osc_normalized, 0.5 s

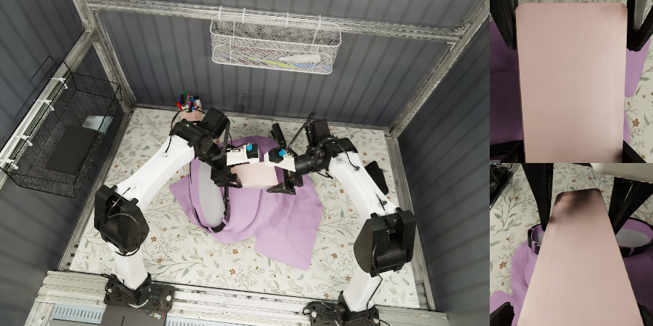R 340 -49 223, -7 81 -58, 98 15 9, 93. L 335 46 215, 2 -58 -81, -99 -11 6, 67. Camera -97 4 971, 53 3 -85, 10 -100 3

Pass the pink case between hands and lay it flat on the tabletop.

[-0.002, 0.002, -0.004, 0.002, 0.006, -0.002, -1.00, 0.004, -0.002, 0.001, -0.002, -0.005, 0.003, -0.28]
